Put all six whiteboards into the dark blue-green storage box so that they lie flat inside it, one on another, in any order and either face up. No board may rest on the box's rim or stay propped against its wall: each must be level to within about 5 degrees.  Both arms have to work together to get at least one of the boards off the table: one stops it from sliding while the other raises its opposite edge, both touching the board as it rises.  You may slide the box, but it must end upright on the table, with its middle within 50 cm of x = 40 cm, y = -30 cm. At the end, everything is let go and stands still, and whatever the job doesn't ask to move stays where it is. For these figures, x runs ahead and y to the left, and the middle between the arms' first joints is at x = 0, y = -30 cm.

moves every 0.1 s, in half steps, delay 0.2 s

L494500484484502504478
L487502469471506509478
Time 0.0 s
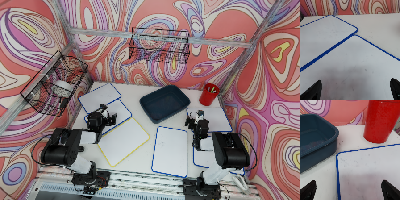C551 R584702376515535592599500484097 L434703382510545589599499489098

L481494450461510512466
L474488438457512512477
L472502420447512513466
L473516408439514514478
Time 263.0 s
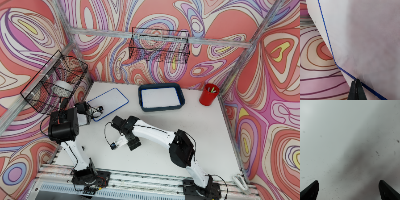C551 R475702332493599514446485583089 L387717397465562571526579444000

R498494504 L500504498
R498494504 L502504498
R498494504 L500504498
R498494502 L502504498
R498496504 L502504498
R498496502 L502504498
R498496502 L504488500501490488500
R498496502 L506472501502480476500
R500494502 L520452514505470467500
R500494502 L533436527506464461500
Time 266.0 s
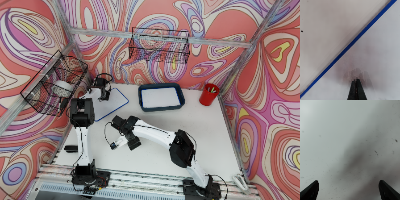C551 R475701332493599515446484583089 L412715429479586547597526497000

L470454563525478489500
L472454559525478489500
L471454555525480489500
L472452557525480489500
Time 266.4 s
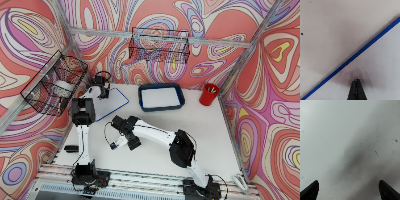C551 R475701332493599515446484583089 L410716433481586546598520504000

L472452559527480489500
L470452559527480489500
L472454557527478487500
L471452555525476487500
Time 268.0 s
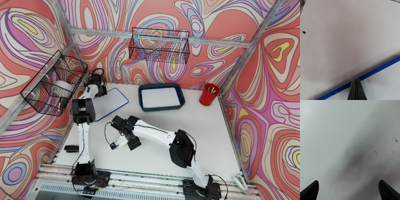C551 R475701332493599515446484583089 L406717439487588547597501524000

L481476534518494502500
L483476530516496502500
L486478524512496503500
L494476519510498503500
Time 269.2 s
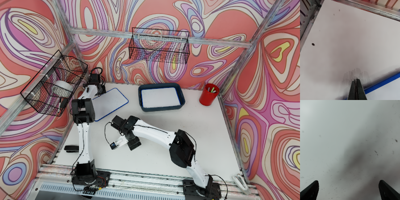C551 R475701332493599515446484583089 L403716443484583553596500528000

L502490500
L502492500
L500490500
L500490500
L500492500
L500492500
L500492500
L500492500
L500492498
L500498498
L502506496
L501516494
L501526494
L500532496
L500532498
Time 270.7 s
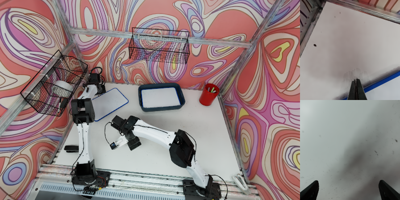C551 R475701332493599515446484583090 L403715443484583554596500528000

L500534498
L502538496
L503538492
L505534489
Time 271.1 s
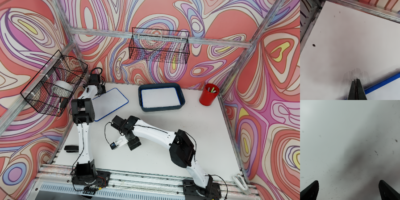C551 R475701332493599515446484583090 L403716444484582554596500528000

L509534485
L511528485
L512518483
L516518478
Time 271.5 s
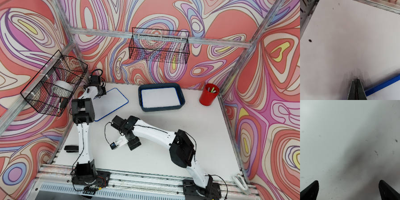C551 R475701332493599515446484583090 L403719442484583554596500528000

L517520472496502498500
L519522472
L521526468
L522528464
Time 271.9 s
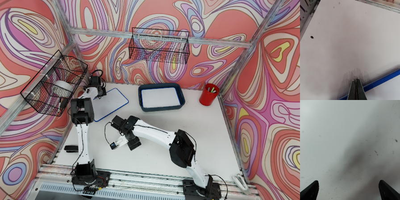C551 R475701332493599515446484583090 L404718440484582555596501528000

L524530457496504496500
L524532457494502497500
L524532457494502497500
L524532459496502496500
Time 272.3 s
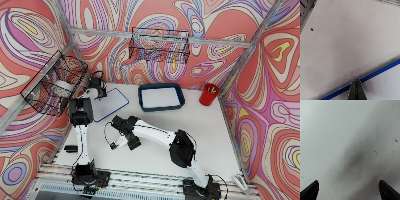C551 R475701332493599515446484583090 L406717436484582555596501527000

L524532457496502496500
L524532457494502497500
L527534449494502497500
L532534438494502497500
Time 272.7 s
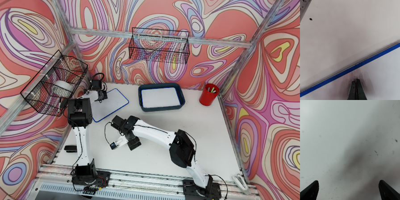C551 R475701332493599515446484583090 L409717430484582556597501526000

L537536428494504497500
L539536428494504499500
L539536428494504499500
L537536428494502499500
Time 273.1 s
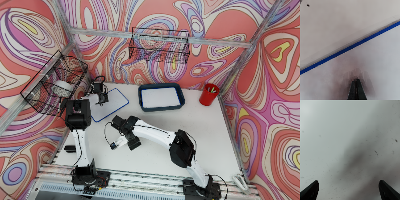C551 R475701332493599515446484583090 L413717422486581556597500524000

L535536430494502497500
L530536437492502497500
L525534445492502497500
L521534452492500499500
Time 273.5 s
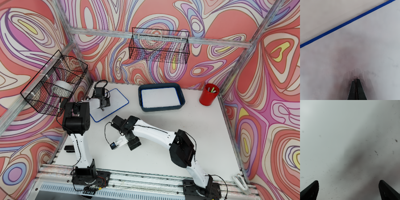C551 R475701332493599515446484583090 L418717413487581557598500522000

L520532456492500499500
L518532460492500499500
L514532462492500497500
L511532467492500499500
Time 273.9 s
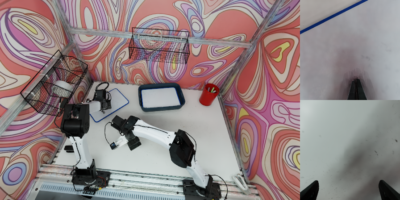C551 R475701332493599515446484583090 L420717409487581557598500521000

L511530467492500499500
L513530467492500499500
L513530467492500499500
L509530471494500499500
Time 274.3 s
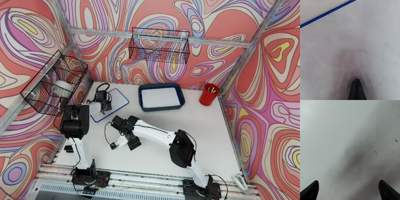C551 R475701332493599515446484583090 L422717407488581557598500521000

L506530477494500499500
L504530479494500499500
L504530481492500499500
L504530479492500499500
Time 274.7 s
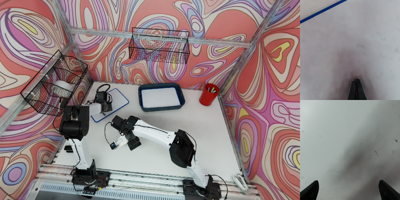C551 R475701332493599515446484583090 L423717406488581557598500521000

L504530481492500499500
L504528481492500499500
L502528482490500499500
L502528482490500497500
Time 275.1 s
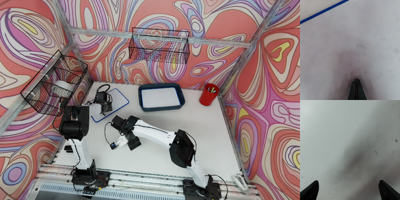C551 R475701332493599515446484583090 L423717406487580558598500521000

L504528481490500497500
L502528482490500499500
L502526482490502499500
L502526482488502499500
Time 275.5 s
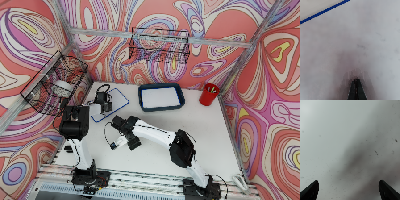C551 R475701332493599515446484583090 L423717406487580559598500522000

L502526482488502499500
L502526482488502499500
L500526482488502499500
L500526482488502499500
L501512488488502499500
L499498494488502499500
L500474498489492493500
L500448504493484489500
L496428539496478484500
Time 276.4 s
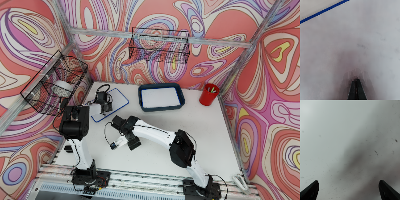C551 R475701332493599515446484583090 L423717405487581557598500522000

L492408579504474483500
L482416602513476485500
L475454589509478487500
L468496564501480488500
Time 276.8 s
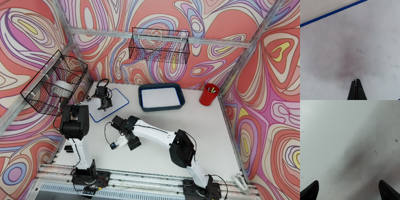C551 R475701332493599515446484583090 L423709410488584552595495531000

L460506560499480490500
L458494563505484491500
L462480564511486493500
L464474562513488493500
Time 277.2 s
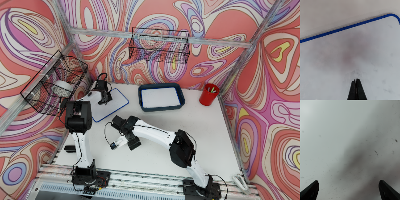C551 R475701332493599515446484583090 L421710419488586549591491539000

L464476562514488495500
L462480560512488495500
L460484558512488495500
L459484554512488495500
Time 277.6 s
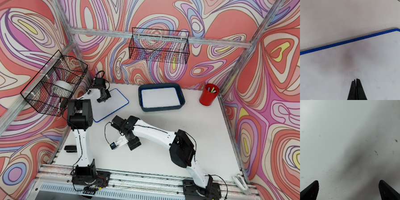C551 R475701332493599515446484583090 L417711425488586549589488545000

L461482552512488495500
L463482548512488495500
L463480550512488495500
L463480548512488495500
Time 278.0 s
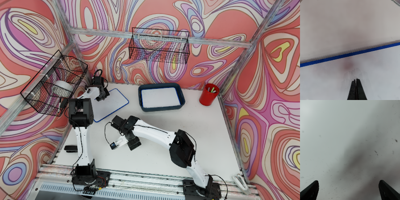C551 R475701332493599515446484583090 L413713430487587548586485549000

L461482548512488495500
L462482544511486493500
L464484542511486493500
L464482542511484493500
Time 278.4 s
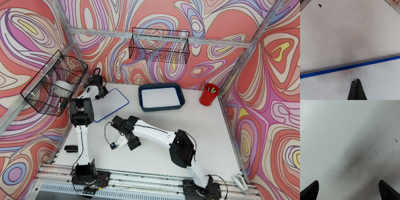C551 R475701332493599515446484583090 L410713434487587548583483553000

L466482540511484493500
L469486535512488495500
L475492527510492497500
L480496522510494499500
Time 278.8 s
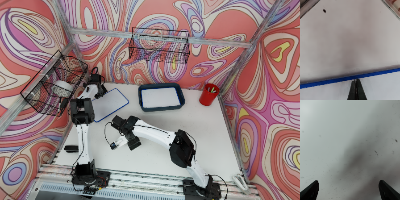C551 R475701332493599515446484583090 L407714437487587548578479559000

L482496524510496501500
L482500524512498501500
L482506524512498501500
L482514524510498501500
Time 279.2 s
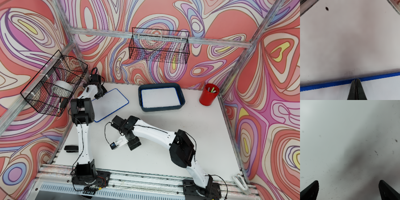C551 R475701332493599515446484583090 L406716437488587547577479560000

L480514524510498501500
L482518524510498501500
L482526520508498501500
L482534516506498501500
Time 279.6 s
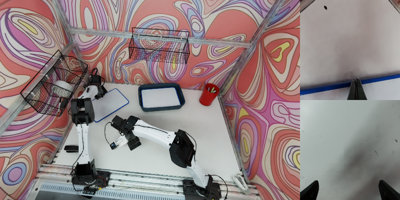C551 R475701332493599515446484583090 L406717438488587549577477560000

L483540512
L486544503
L489546495
L493542487
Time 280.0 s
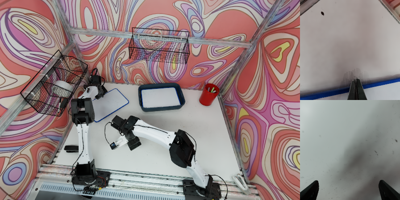C551 R475701332493599515446484583090 L406717440487584552577475559000

L500540478494500499500
L503534470490500499500
L506534461488502499500
L507536453486502497500
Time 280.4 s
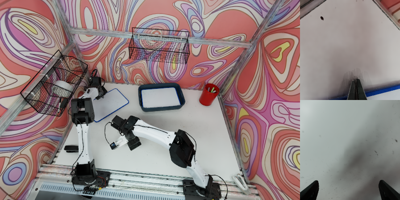C551 R475701332493599515446484583090 L405719441486581557576472558000

L509536449484502498500
L512536444482502498500
L516536442482502498500
L520536438482504498500
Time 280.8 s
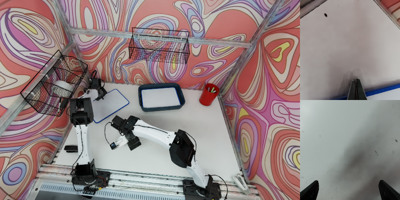C551 R475701332493599515446484583090 L405718439485580558576471558000

L522536437482504498500
L524536439482504498500
L524536439482504498500
L524538439482504498500
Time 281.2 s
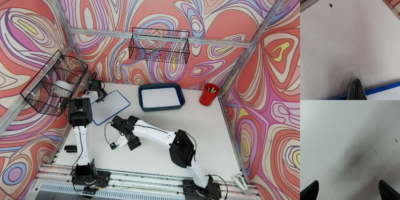C551 R475701332493599515446484583090 L407718434486580558576471558000

L524538437482504498500
L529538427482504500500
L536540416480506500500
L539540406480506498500
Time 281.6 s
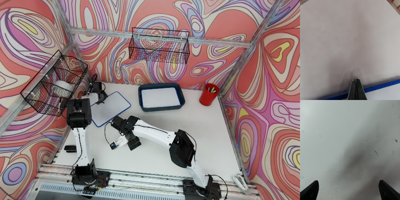C551 R475701332493599515446484583090 L409718429486579559577471557000

L541540405480506498500
L539540406480506498500
L541540407480506498500
L537538412480506498500
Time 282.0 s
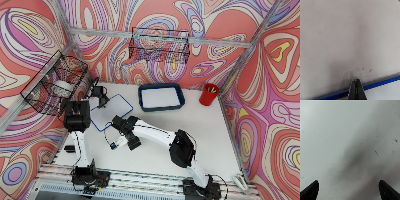C551 R475701332493599515446484583090 L415717418486579559578472556000

L536538418480506498500
L530540425480506498500
L525538433480506498500
L522538437480506498500
